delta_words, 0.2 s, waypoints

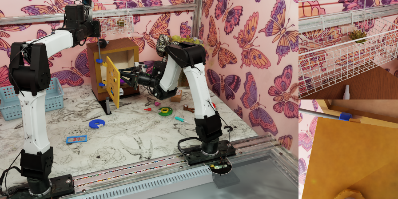R -132 515 1109, -97 -19 16, -16 97 18, 22. L -232 311 1164, 22 10 97, 98 0 -22, 13. Camera 715, 0 51 86, 100 0 0

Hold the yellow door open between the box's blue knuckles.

R left 2 down 8 near 3 tipnear 1 ccw 1 tipright 1 close 22 L right 0 close 6
